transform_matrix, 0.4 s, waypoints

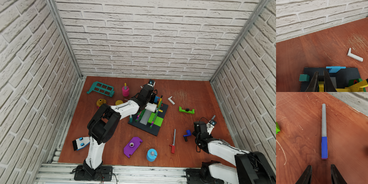R 253 -361 37, 57 -50 -65, -67 -74 -2, 34. L 475 -8 147, 79 -34 -51, -40 -92 0, 10. Camera -111 93 905, 61 -2 -79, 2 -100 4
right matrix: 0.479 -0.669 0.569 0.253 -0.447 -0.743 -0.498 -0.361 0.756 -0.016 -0.654 0.037; gripper: 0.034
left matrix: 0.464 -0.397 0.792 0.475 -0.199 -0.918 -0.343 -0.008 0.863 0.001 -0.505 0.147; gripper: 0.010

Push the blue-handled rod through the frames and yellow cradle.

right matrix: 0.476 -0.677 0.561 0.252 -0.434 -0.736 -0.520 -0.366 0.765 0.004 -0.644 0.037
left matrix: 0.466 -0.388 0.795 0.474 -0.198 -0.922 -0.334 -0.008 0.862 -0.002 -0.506 0.148; gripper: 0.000
